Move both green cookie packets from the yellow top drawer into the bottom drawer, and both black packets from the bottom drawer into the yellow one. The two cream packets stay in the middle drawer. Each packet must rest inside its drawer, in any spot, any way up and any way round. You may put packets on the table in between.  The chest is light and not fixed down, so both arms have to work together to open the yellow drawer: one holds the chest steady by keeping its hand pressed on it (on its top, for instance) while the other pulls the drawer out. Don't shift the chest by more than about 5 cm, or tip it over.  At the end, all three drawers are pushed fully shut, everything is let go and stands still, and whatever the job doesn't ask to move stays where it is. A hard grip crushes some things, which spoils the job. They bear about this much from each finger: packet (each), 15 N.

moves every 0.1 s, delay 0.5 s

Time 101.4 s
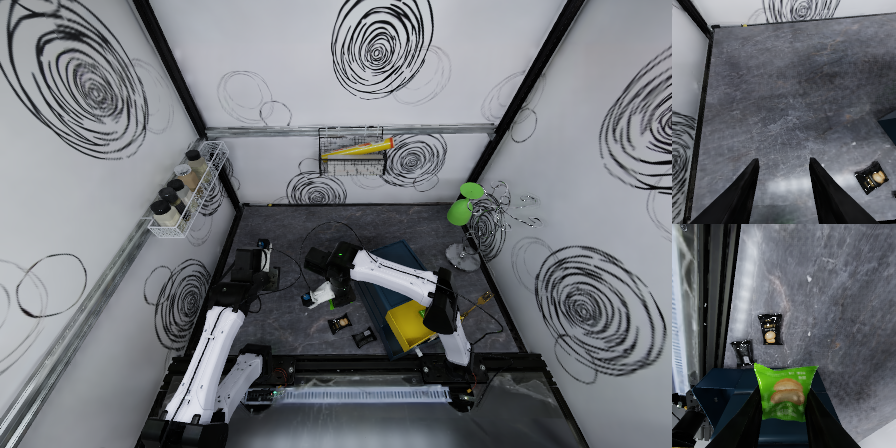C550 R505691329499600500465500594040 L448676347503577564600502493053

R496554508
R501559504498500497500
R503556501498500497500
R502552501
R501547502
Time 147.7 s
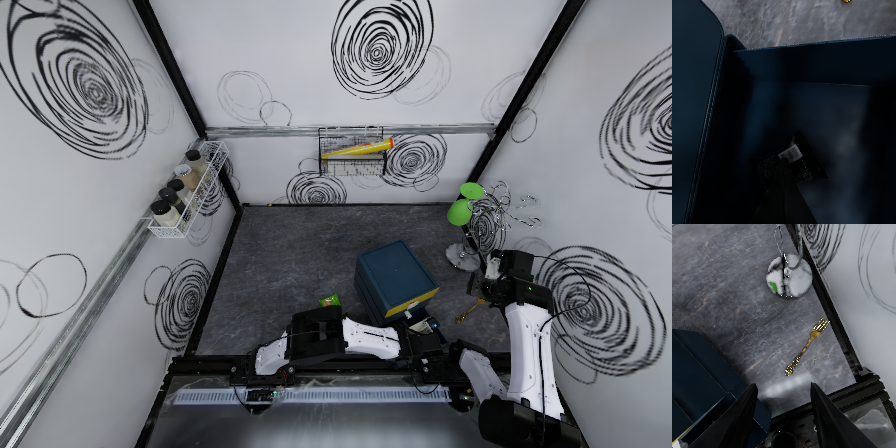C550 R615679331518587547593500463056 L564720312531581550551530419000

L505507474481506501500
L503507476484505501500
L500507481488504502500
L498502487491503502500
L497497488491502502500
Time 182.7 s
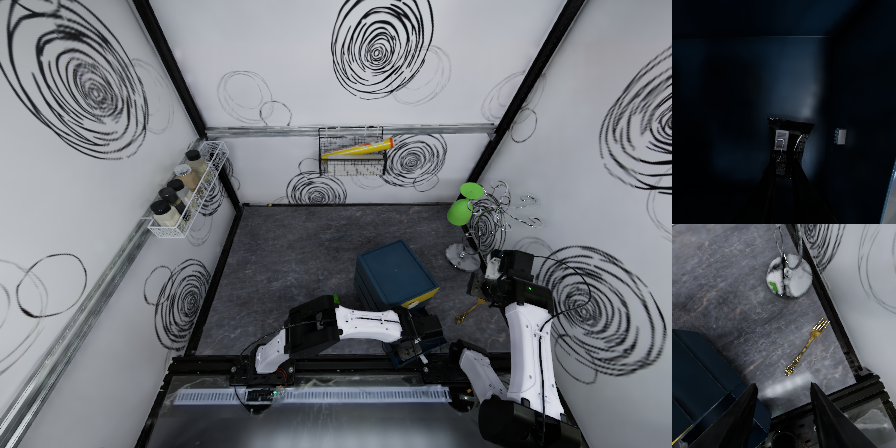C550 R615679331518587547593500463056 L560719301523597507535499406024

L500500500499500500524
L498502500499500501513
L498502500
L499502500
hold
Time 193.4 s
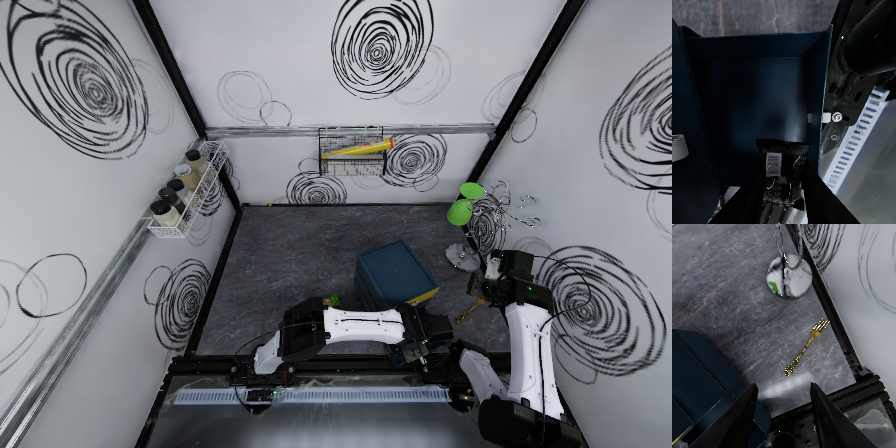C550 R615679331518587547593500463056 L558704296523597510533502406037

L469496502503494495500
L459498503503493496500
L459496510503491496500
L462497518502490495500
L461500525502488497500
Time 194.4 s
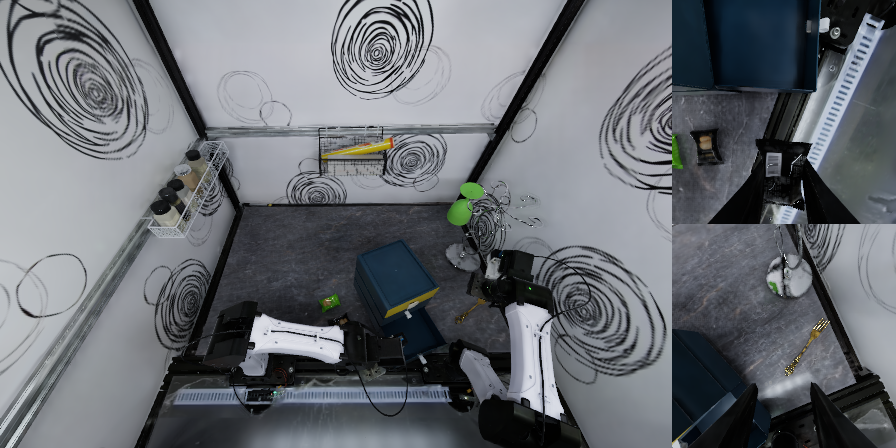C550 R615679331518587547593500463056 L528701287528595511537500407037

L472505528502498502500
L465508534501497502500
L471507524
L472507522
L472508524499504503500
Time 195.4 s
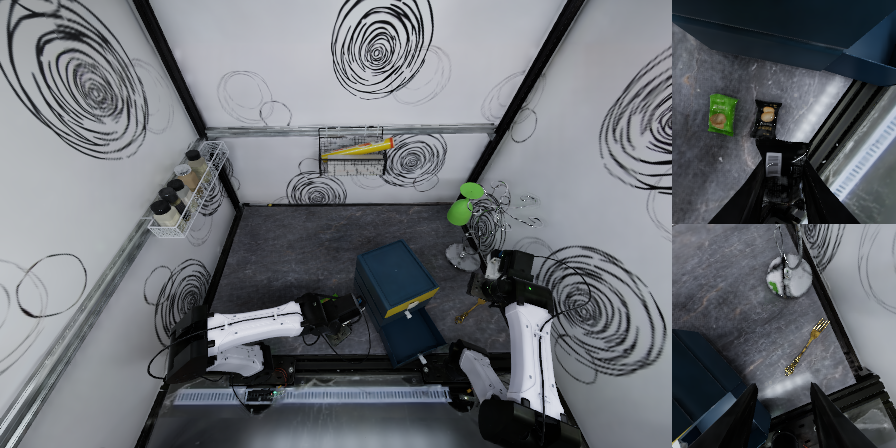C550 R615679331518587547593500463056 L506701311527595518556500417037

L488512532498512503500
L492508533499510501500
L496504537500511500500
L497503539501511499500
L497503537500510499500
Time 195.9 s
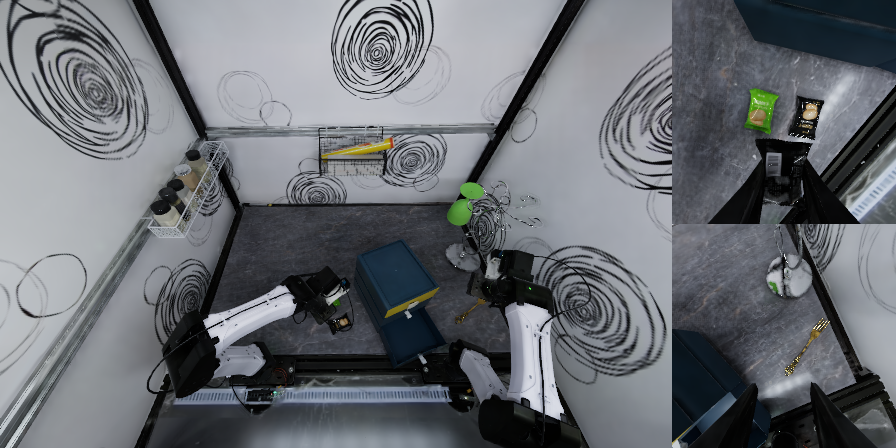C550 R615679331518587547593500463056 L495703325523596518557501418037

L498506538500511500500
L501508538500513500500
L503507529500511500500
L503516523500510500500
L505524518499509499500
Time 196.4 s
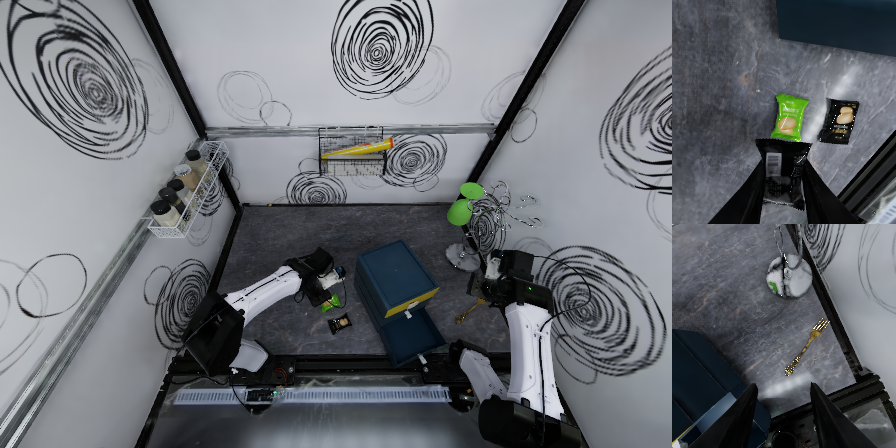C550 R615679331518587547593500463056 L491707340521597513551501414037

L505533516499507499500
L504537513500505499500
L503529509501503498500
L501523504501502498500
L498520499
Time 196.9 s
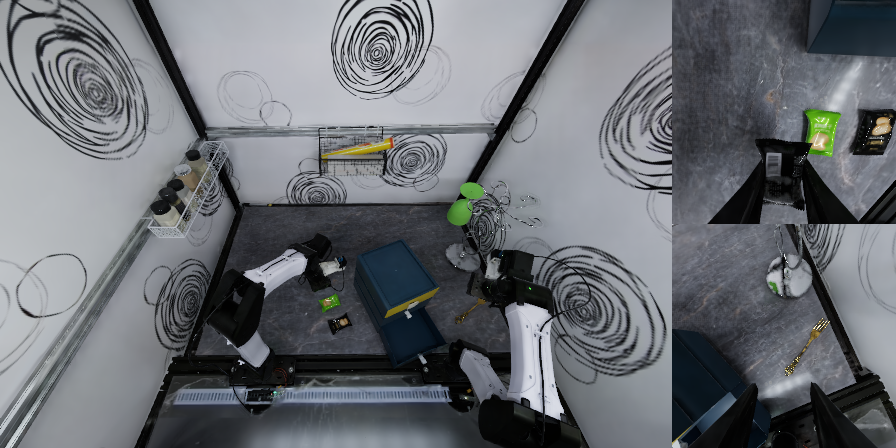C550 R615679331518587547593500463056 L491711352520597511542501409037

L497519497
L496516496
L496513495497501500500
L495511494497501500514
L495510493497501500509
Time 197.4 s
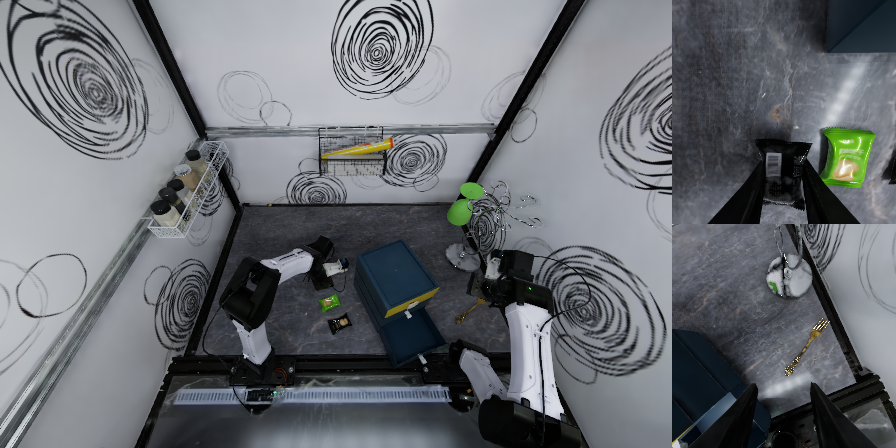C550 R615679331518587547593500463056 L493720357521597511539502408037

L495510493497501500511
L495510493496501500505
L495503493497501500500
L497494496
L497482495500500497500
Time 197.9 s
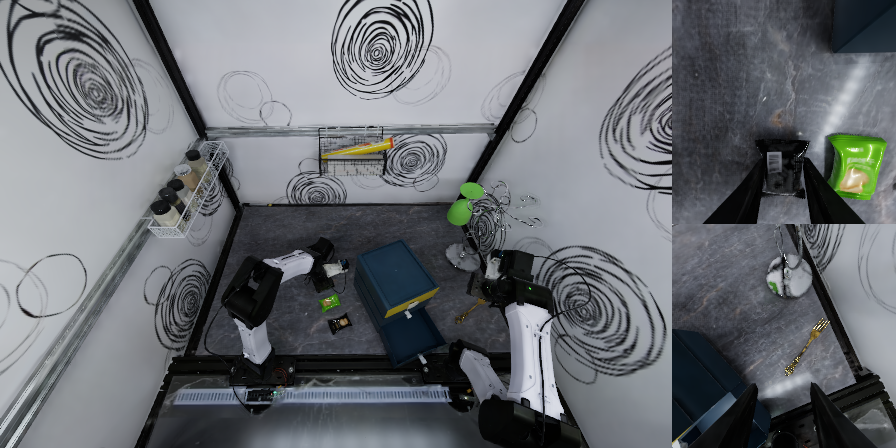C550 R615679331518587547593500463056 L494722358522597512538503408045

L497471494501500495500
L499464490505500488500
L501463484507500483500
L505475474509501479500
L510486473510501476500
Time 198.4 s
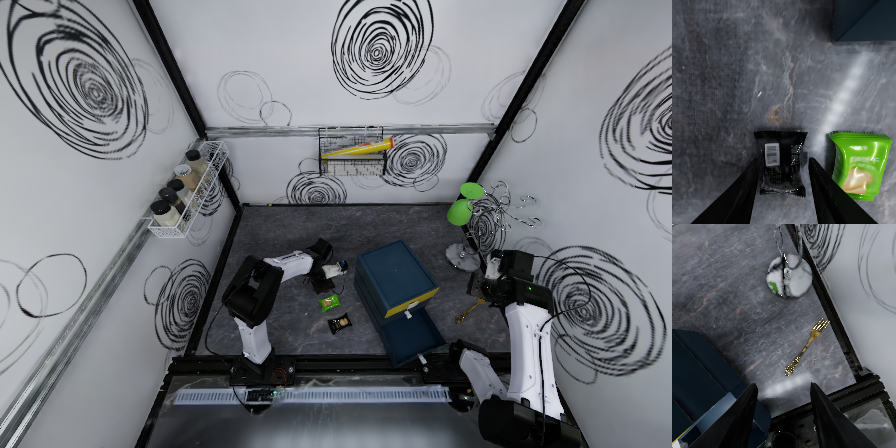C550 R615679331518587547593500463056 L493724356522597510538501407052

L515491476511501475500
L517490485511500476500
L518486494512499477500
L516483502511499482500
L514483503510499485505
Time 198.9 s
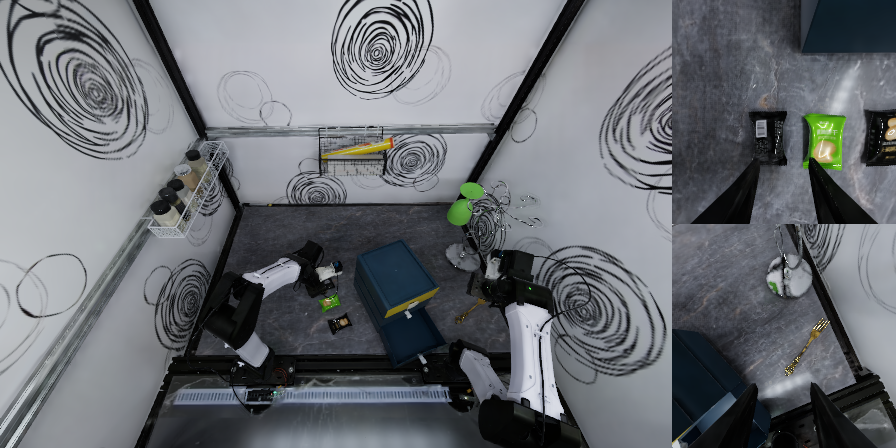C550 R615679331518587547593500463056 L491716349536592514538500408052

L512484503509499486505
L510487500508499487500
L509488498507499488500
L509487499507499488500
L510487499507499488500
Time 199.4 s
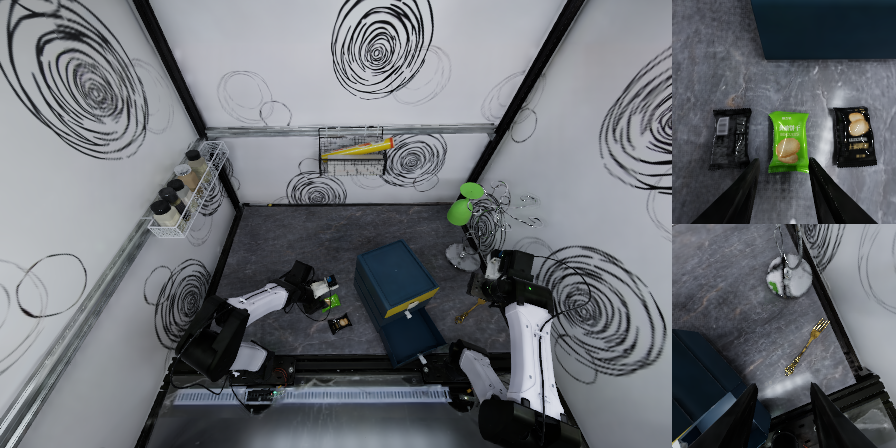C550 R615679331518587547593500463056 L493717339554581520537498407053

L509487500507499489500
L508487502506499492500
L508486505505500494500
L507486506504500495500
L506488505504500496500
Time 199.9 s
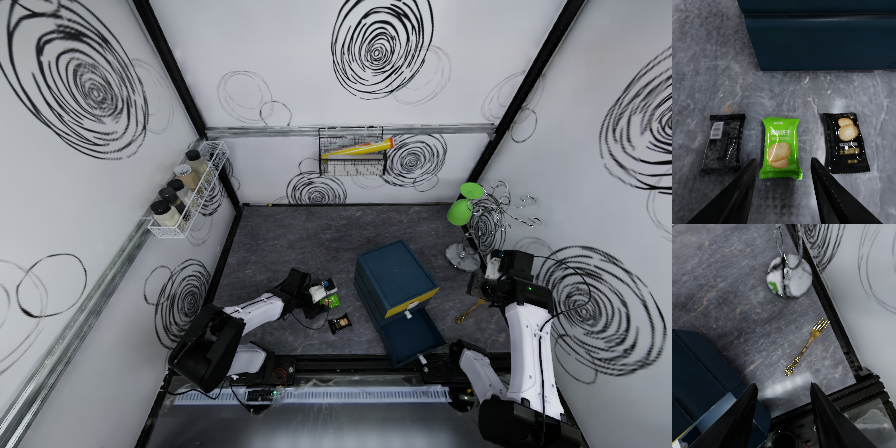C550 R615679331518587547593500463056 L495717336563574524537499407056

L506488505504500496500
L505490504503500496500
L504493503502500497500
L502497502
hold
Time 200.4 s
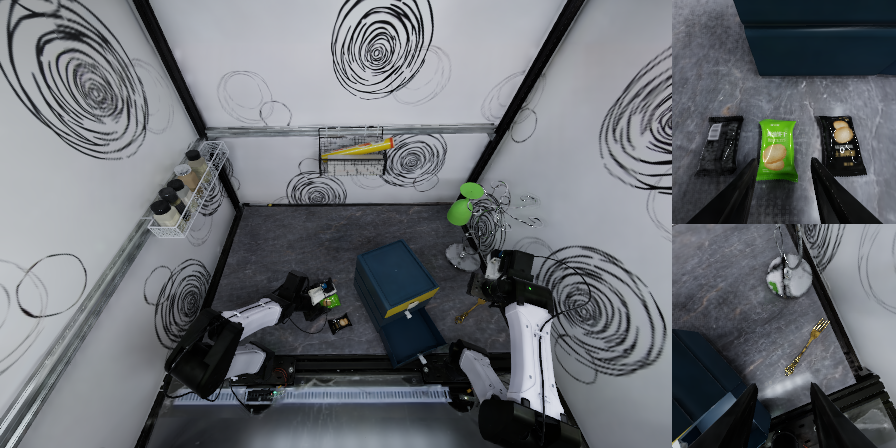C550 R615679331518587547593500463056 L495716336566570526538499408056

hold
hold
hold
L500508502
L501515504
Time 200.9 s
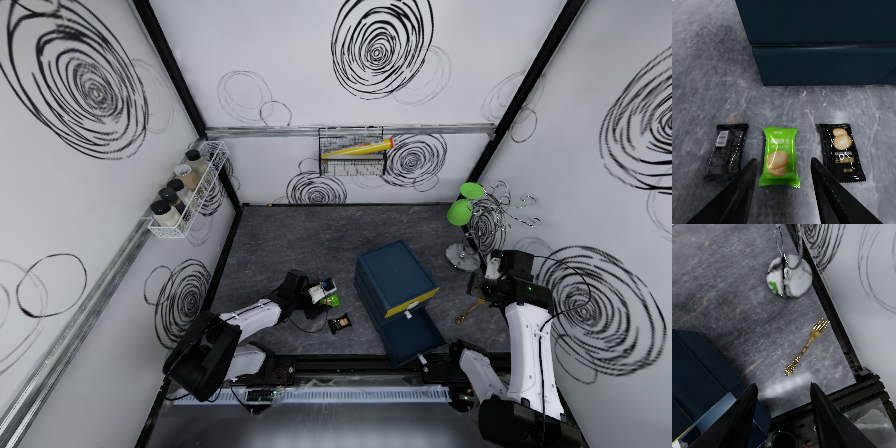C550 R615679331518587547593500463056 L496714337568567529538500408056

L501522505
L500526503
L500521502
L500515503
L500511503
L499511501
L498511499500500501495
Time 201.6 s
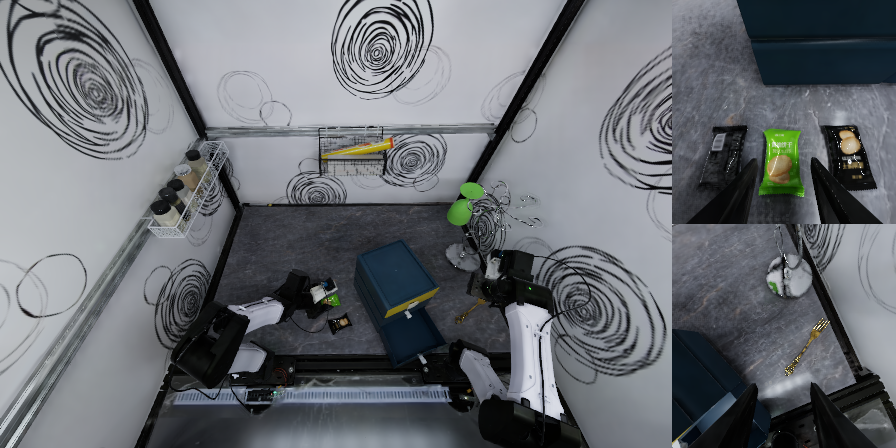C550 R615679331518587547593500463056 L497717338569567528538499408056

L497510498500500501495
L497508498500500501495
L497508497499500502495
L496508496498500502495
L496508495498500502495
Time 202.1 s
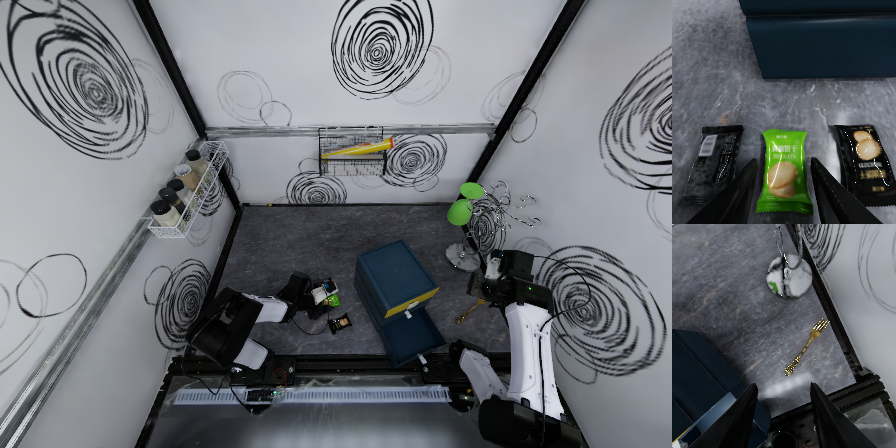C550 R615679331518587547593500463056 L498722339569566529538500408056

L496508495498500502495
L497507496498500502495
L497505497499500502495
L498503499500500501495
L498503499500500501495
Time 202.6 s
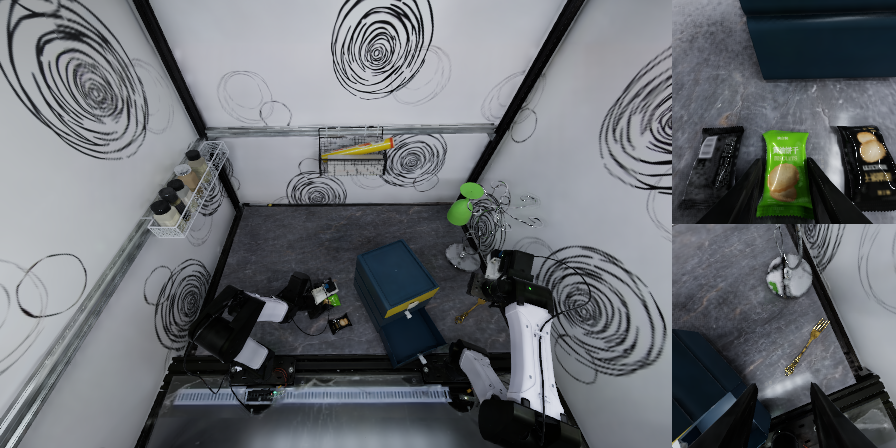C550 R615679331518587547593500463056 L498722340569566529538501408047

L498502499500500501495
L498502499499499501495
L498502499499499501495
L498502499499499501508
L498497499
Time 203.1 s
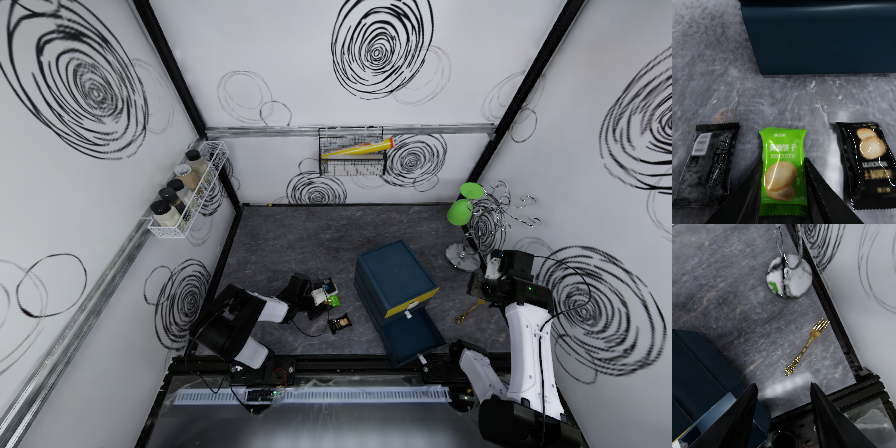C550 R615679331518587547593500463056 L498723339569566528538500407040

L498493499
L499482498
L500471498
L503461499
L505456501
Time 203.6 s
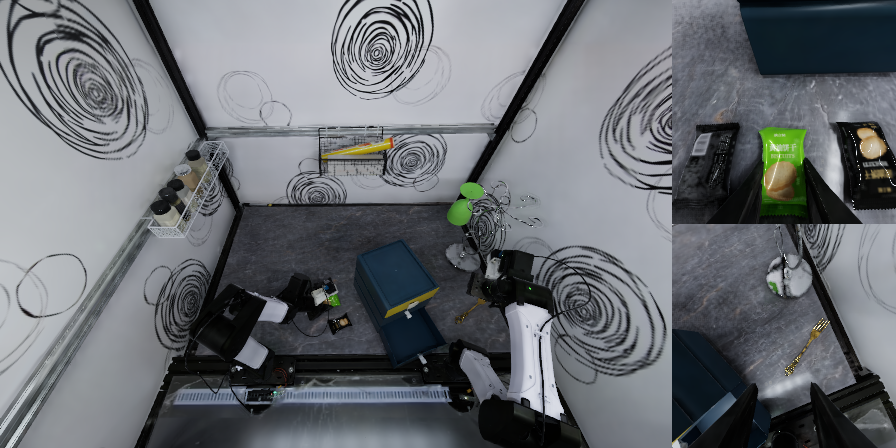C550 R615679331518587547593500463056 L498723339569566528538501407039

L505468501
L504482499
L503493498
L504492501
L506490504
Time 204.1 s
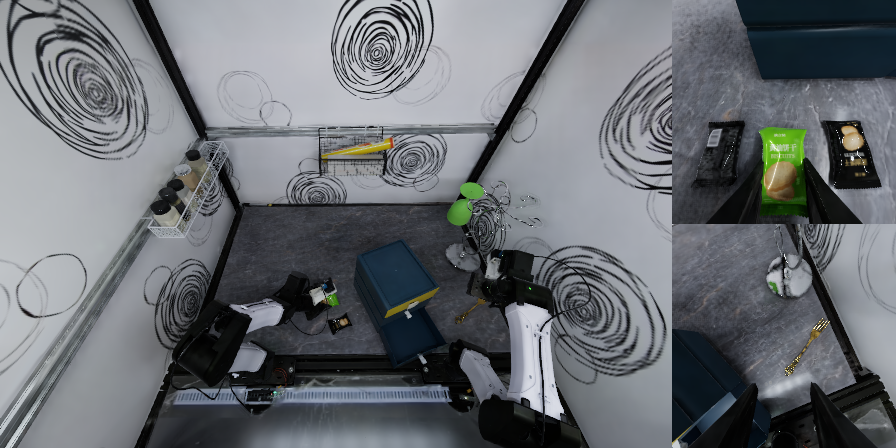C550 R615679331518587547593500463056 L497717338568567529538501408039

L506488505
L506488506503500498500
L504490505503500498500
L503493503
L501496502
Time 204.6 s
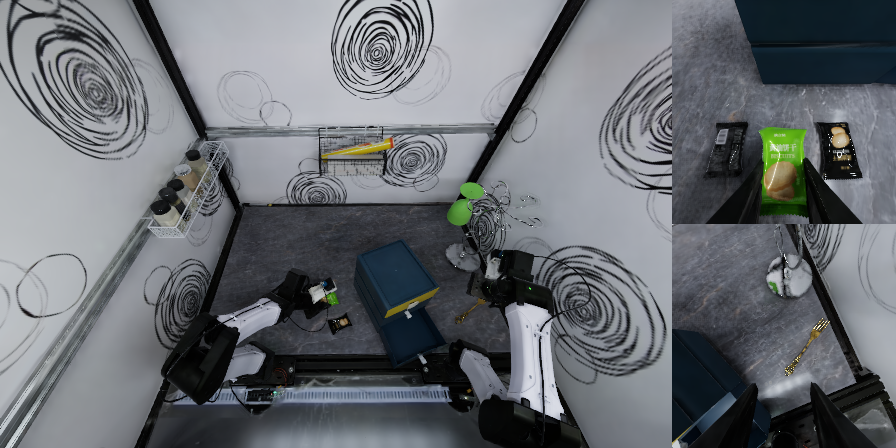C550 R615679331518587547593500463056 L496713336567569528539499408039

L501498501
hold
hold
hold
L509497488500503500500
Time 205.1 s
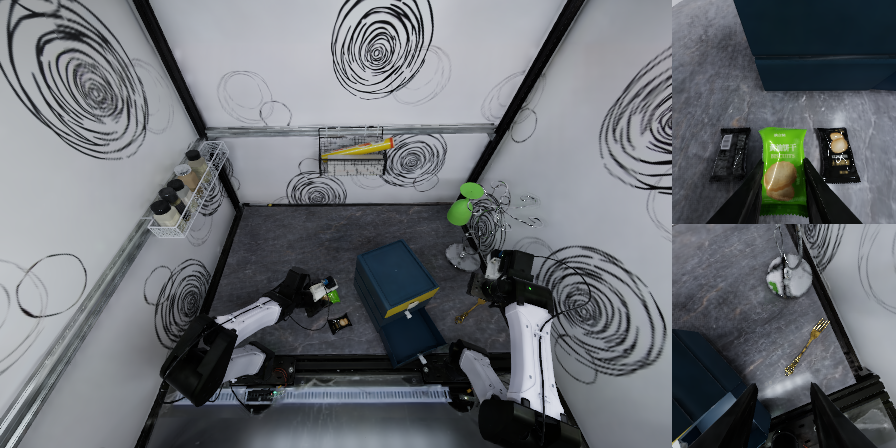C550 R615679331518587547593500463056 L497711337568568529539500408039

L517495476500506501500
L523493465499509502500
L515498471498506503500
L512502472496504504500
L512502471496503505500
L517499465497505505500
L513498474498503504500
L510496476498499504500
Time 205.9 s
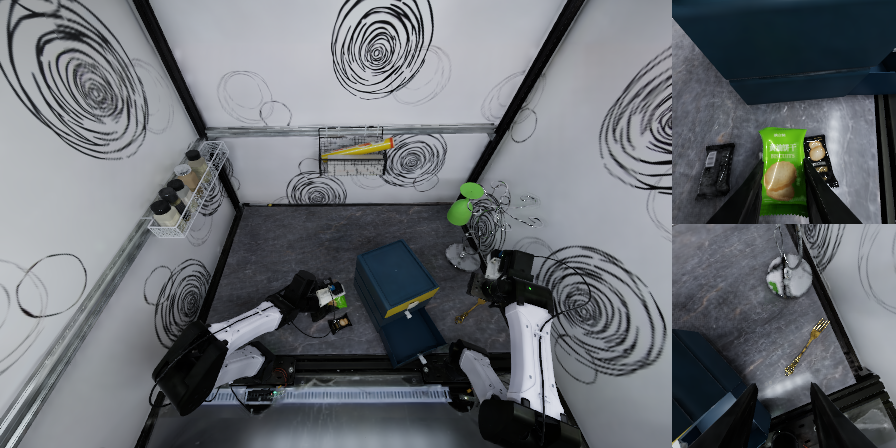C550 R615679331518587547593500463056 L505707330571566524529503404039

L508495474498496505500
L510492468498496506500
L510492466498495505500
L508496469498492505500
L505500472498491506500
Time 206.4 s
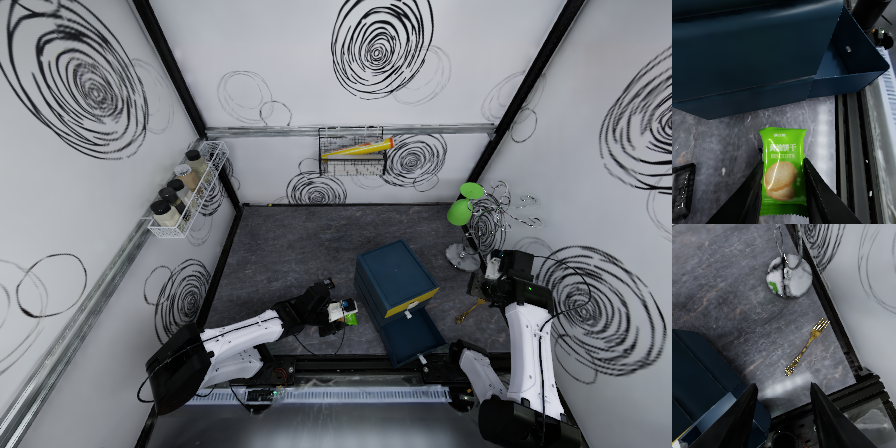C550 R615679331518587547593500463056 L512705316571569515519502402039

L506501473499489505500
L509500473500488503500
L507503481500488503500
L509504490501484503500
L513503499501479502500
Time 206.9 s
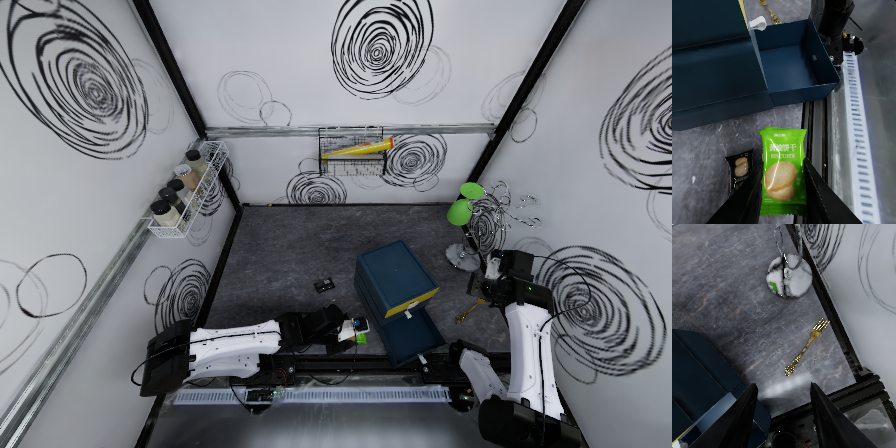C550 R615679331518587547593500463056 L519701300569571511515501401039

L525502509502478501500
L533503516502479500500
L529502521502482499500
L533501517503489496500
L537501513503495495500
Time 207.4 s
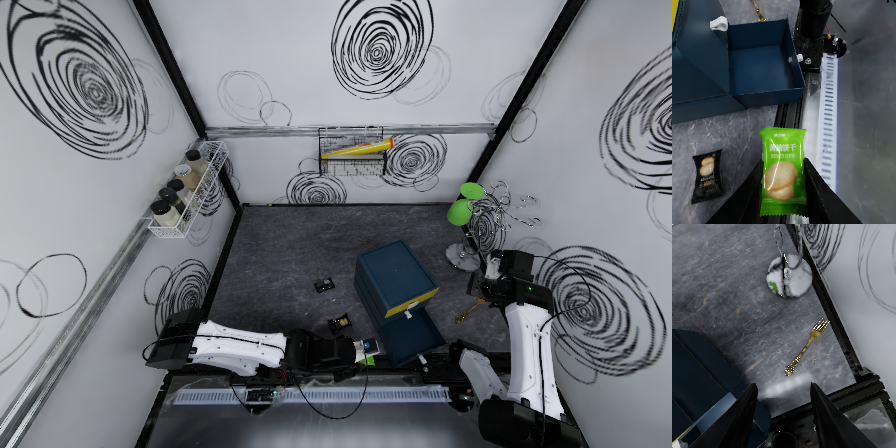C550 R615679331518587547593500463056 L523700287567573514521499402039

L535502511503498496500
L536503516503499496500
L534502519503499496500
L534503521503500496500
L524503514503500498500
